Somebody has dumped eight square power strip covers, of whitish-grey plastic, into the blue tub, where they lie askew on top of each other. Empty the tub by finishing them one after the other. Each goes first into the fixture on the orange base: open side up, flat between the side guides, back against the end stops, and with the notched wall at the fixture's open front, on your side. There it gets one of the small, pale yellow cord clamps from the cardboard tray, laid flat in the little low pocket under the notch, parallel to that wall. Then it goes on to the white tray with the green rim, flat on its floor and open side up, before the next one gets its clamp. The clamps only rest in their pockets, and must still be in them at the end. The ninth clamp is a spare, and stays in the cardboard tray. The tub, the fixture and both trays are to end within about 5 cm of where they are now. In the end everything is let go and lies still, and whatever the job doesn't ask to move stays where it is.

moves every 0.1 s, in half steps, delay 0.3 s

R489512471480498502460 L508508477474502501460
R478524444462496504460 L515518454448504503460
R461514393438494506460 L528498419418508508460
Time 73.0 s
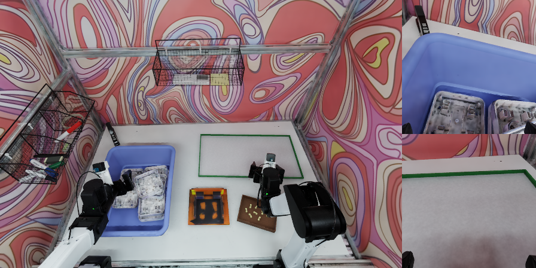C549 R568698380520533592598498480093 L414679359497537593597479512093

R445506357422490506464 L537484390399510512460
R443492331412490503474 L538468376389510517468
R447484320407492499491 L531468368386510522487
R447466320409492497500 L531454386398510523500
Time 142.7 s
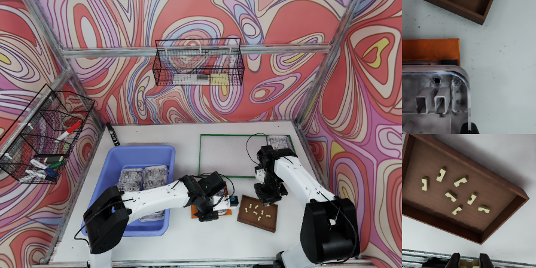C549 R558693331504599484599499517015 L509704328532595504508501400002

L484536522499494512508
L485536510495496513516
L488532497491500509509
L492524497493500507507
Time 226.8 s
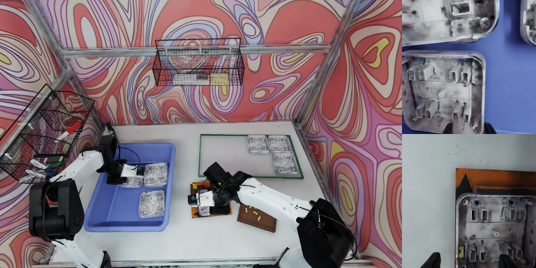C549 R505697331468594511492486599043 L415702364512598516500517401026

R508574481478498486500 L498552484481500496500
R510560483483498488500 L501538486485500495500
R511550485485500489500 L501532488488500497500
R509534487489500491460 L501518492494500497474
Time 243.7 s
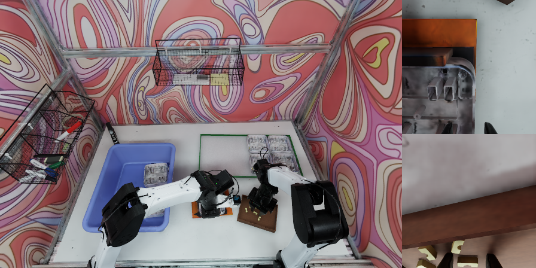C549 R552715332489598482581499441026 L508702330517598507511505401014

L351438533494410499500
L340456532494406501500
L340460530496406500500
L344460528496408500500
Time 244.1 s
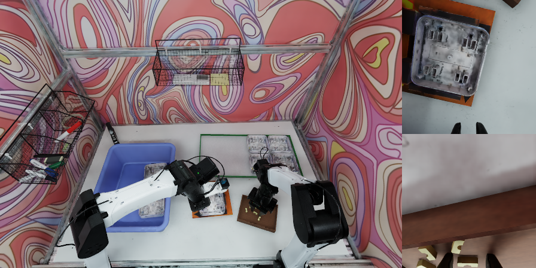C549 R552715332489598482581499441026 L495684332522597513536504407013

L342460528498408500500
L344462528498410500500
L344462526498410500500
L350464527498414500500
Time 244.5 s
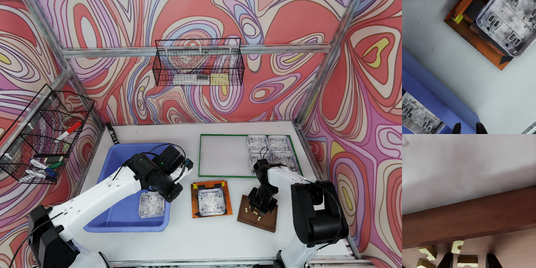C549 R552715332489598482581499441026 L467673338516596524579502438013

L356462529500418500500
L388464529502436500500
L421464532506454499500
L460478522504476500500
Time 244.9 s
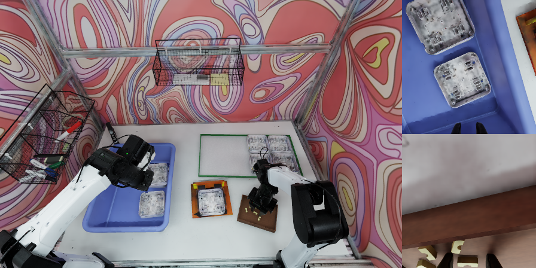C549 R552715332489598482581499441026 L441666343505595530598501480013

L481490514502488502500
L493496509500494502500
L495496509
L495496511
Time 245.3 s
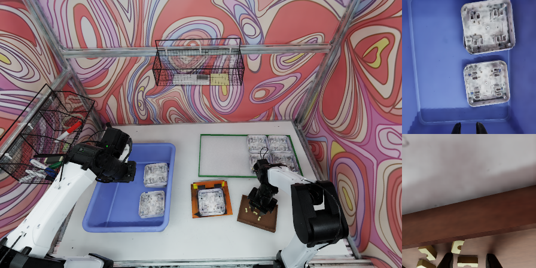C549 R552715332489598482581499441026 L432662346501594533600500498013

L495496511
L497498510
L497502508
L499506506
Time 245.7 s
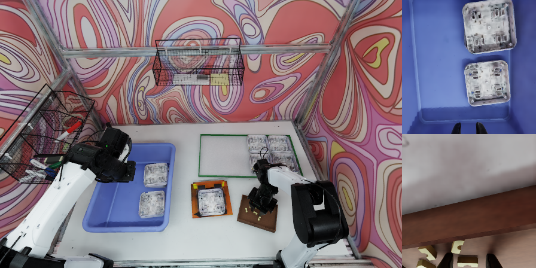C549 R552715332489598482581499441026 L432662346500594533600500498013

L498506504
hold
hold
hold
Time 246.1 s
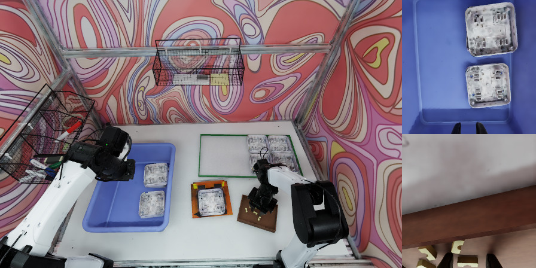C549 R552715332489598482581499441026 L431661347499594533600501500013

hold
R502504498498500500494 L506504538518498496511
R502506496496500500494 L510508575535496492511
R502506496496500500491 L511530611553492491507
R502504496498500500494 L511546630565488489500
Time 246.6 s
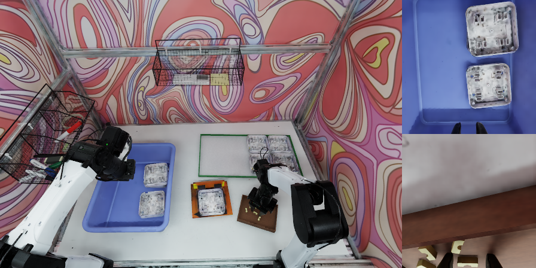C549 R552715332489598482581498441024 L431661347499594534600501500017

R502504496498500498492 L508556634571486489500
R503504494498500498494 L506550638575486488500
R502482500508500499495 L503554624567488491500
R503460506518502500495 L501564610558488494500
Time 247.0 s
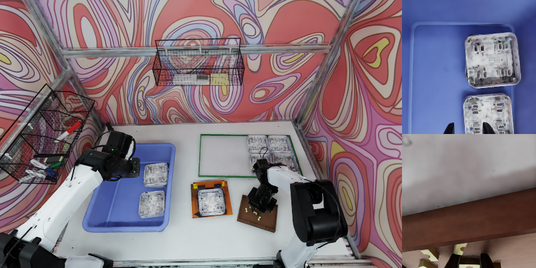C549 R552716332488598482581499441015 L432674361499586551600498505024

R493428511526496501495 L499574570534492499500
R485408512530492501505 L498578536516494500500
R451422509520472498500 L498538522512498501500
R416442509514452497500 L500510516512498499500
